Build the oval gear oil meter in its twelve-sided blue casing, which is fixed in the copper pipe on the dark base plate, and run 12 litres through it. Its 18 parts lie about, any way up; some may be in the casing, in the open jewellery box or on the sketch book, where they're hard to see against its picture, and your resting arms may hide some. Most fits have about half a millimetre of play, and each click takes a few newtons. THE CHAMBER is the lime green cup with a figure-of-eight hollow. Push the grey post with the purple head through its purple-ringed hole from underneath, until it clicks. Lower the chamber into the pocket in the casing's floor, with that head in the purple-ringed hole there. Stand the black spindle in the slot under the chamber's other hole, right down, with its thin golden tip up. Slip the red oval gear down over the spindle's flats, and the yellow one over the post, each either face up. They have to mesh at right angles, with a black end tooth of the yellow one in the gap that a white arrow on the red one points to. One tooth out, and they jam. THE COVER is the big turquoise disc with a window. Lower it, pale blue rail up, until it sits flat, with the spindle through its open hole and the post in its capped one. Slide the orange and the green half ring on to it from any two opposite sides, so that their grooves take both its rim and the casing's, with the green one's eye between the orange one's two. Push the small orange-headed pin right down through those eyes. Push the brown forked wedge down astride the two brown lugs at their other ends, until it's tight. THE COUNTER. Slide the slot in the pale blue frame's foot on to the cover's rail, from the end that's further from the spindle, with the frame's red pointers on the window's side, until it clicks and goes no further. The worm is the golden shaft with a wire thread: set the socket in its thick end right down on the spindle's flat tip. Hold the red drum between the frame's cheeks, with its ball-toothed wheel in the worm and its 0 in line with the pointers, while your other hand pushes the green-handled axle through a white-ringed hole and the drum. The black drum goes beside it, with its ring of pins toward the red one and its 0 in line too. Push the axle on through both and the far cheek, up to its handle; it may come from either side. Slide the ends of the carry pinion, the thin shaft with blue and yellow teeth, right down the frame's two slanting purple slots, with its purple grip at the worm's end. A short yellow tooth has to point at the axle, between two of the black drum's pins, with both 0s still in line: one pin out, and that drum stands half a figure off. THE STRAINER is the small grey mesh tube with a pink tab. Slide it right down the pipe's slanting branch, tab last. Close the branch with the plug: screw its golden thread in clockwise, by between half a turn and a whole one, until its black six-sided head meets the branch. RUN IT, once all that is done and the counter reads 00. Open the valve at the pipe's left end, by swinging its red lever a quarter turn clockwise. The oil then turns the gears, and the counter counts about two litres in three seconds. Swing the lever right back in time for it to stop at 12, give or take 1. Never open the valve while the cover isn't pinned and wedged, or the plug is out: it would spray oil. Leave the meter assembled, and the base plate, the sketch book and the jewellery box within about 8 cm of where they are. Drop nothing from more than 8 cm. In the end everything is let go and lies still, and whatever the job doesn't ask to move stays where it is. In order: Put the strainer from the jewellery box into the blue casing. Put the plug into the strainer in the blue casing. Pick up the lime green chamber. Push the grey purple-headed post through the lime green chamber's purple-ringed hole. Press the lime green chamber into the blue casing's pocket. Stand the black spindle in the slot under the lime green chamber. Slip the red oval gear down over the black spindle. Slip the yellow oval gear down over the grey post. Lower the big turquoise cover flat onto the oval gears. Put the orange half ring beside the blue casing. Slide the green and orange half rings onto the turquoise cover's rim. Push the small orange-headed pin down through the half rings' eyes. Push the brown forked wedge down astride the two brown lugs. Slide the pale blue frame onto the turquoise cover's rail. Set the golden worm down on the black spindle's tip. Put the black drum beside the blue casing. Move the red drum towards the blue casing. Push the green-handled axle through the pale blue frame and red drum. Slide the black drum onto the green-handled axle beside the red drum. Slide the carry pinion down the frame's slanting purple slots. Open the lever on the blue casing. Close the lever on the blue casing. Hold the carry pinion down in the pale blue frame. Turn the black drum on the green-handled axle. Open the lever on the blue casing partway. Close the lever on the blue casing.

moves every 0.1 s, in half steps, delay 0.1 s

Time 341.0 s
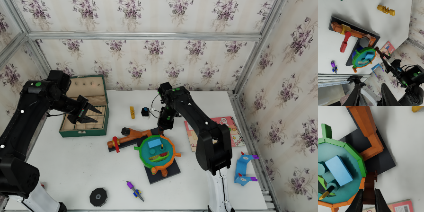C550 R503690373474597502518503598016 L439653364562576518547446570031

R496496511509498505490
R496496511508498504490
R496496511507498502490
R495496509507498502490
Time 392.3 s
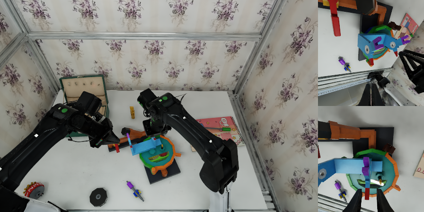C550 R497673356490598518595504531022 L462663343556582508573446541001

R545434518512522516500 L554492549518504529500
R550426522515524519500 L554496546518504529500
R555424528514528522500 L559508543521506530500
R552428530514528525500 L561520542523506530500
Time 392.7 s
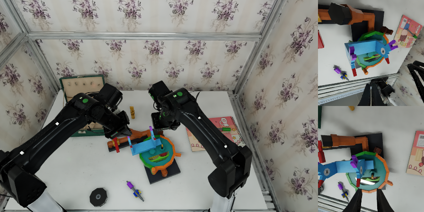C550 R504663359485595527597509521022 L473662350547588511582452531001

R545440531512526521500 L553526535523504526500
R542456538509526521500 L549538530524504524500
R540464545510528523500 L547548527527504522500
R539470546507526522500 L545546528529502518500
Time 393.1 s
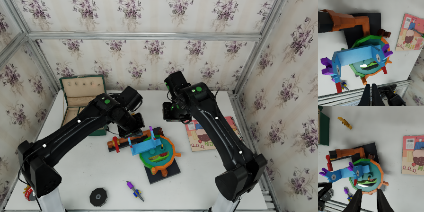C550 R512653363480591535598518509022 L483668353536592516590462522001

R540486560507528522500 L539546523525502513500
R538502572507528522500 L524546521521500511500
R536514576505528519500 L517540522517498509500
R537542573500524513500 L515534519515498506500
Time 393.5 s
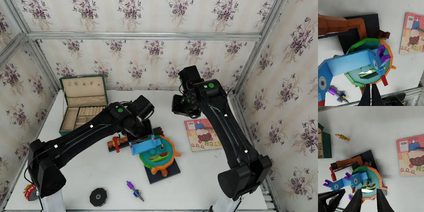C550 R521650370478588541596527495022 L488675353530593523593466515001

R536568568492520506500 L515530516514498505500
R537588567486518501500 L514532512514500505500
R544594557481516495500 L513528510512498503500
R552594543480514490500 L511522511511498501500
